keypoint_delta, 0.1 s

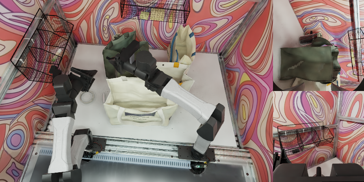R -105 579 468, -83 3 56, 56 0 83, 9. L -200 670 448, 21 30 93, 37 -91 21, 56. Camera 961, 1 88 48, 100 -1 0

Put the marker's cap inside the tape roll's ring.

R500500500505500507495500493 L523457483490455501522475514
